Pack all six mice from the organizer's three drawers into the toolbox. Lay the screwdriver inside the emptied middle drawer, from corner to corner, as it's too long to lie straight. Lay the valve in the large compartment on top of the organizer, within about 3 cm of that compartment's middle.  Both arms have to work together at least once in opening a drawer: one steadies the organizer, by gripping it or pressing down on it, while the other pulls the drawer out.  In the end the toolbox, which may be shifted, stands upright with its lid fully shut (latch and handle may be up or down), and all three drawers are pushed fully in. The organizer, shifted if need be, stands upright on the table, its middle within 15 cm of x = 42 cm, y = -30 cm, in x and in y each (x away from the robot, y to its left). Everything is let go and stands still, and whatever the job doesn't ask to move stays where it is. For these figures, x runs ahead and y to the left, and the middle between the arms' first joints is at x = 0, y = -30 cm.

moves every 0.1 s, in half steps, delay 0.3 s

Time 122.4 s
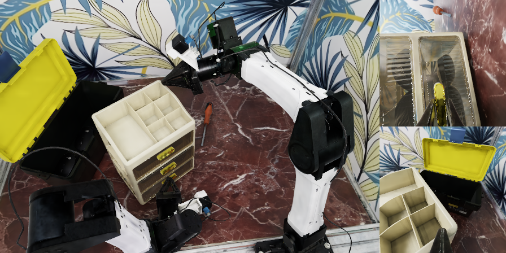C554 R483622377406533492491496599000 L484681337495521598500598479015

R506526497489506489500 L519496478
R506526497489506489500 L535496458
R504526496489504489500 L547496437
R504526496489504489500 L555498420
R504526496489504489500 L558498412
R504526496489504489500 L554498412
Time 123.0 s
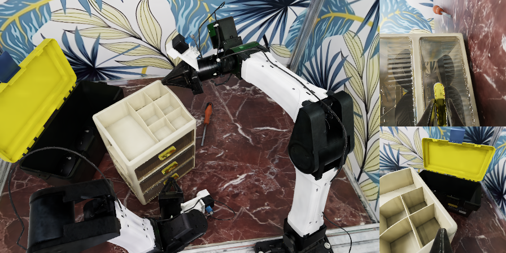C554 R483622377406533493491496599000 L486681336492522597502598479015

R504526496489504489500 L548498413
R504526496489504491500 L531498423499504506490
R502526496489504491500 L517500436499502506490
R502526496491504491500 L506500448499502508490
R502526496491504491500 L499500454499502508490
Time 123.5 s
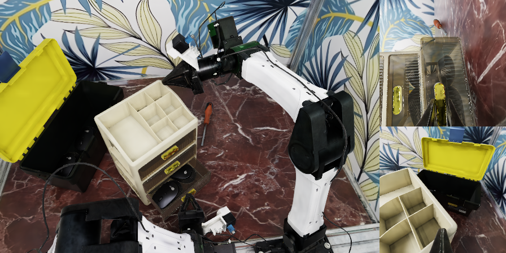C554 R483622377406534493491496600000 L499680323492520598503598480015

R502526496491504491500 L492500463497502508490
R502526496491504491500 L487500470497502508490
R502526496491504491500 L485500474497502510490
R502526496491504491500 L487500476497502510490
R504526496491504491500 L489500477495504509490
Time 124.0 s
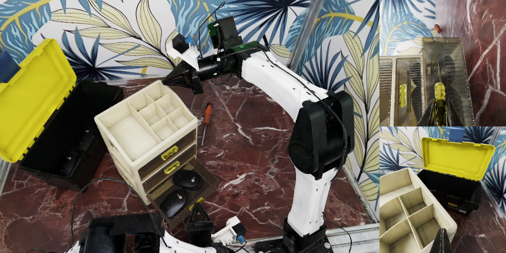C554 R483622377406534493491496600000 L503680317492519598505598481015

R504526496491504491500 L491500477495504509490
R504526498491504491500 L490502481495504509490
R504526498491504491500 L490500485497502512490
R504526498491504491500 L489500491497500512490
R504526498491506491500 L491500493497500510490
